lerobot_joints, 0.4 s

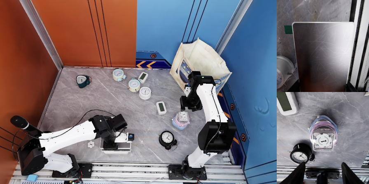R joints 0 96 91 -86 0 -1, 294 -308 182, -2 0 -100, 1 -100 0, 58. L joints -58 78 57 -60 5 31, 122 85 107, 0 -16 -99, -100 -1 0, 58. Camera -139 -19 964, 57 -2 -82, 1 -100 3
{"right_j1.pos": -0.2, "right_j2.pos": 95.9, "right_j3.pos": 90.6, "right_j4.pos": -85.7, "right_j5.pos": 0.2, "right_j6.pos": -1.2, "right_grip.pos": 62, "left_j1.pos": -57.9, "left_j2.pos": 78.2, "left_j3.pos": 57.2, "left_j4.pos": -60.4, "left_j5.pos": 4.7, "left_j6.pos": 31.1, "left_grip.pos": 62}

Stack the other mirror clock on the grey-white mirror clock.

{"right_j1.pos": -0.2, "right_j2.pos": 95.9, "right_j3.pos": 90.6, "right_j4.pos": -85.7, "right_j5.pos": 0.2, "right_j6.pos": -1.2, "right_grip.pos": 63, "left_j1.pos": -58.2, "left_j2.pos": 78.8, "left_j3.pos": 56.5, "left_j4.pos": -59.3, "left_j5.pos": 4.6, "left_j6.pos": 31.0, "left_grip.pos": 18}
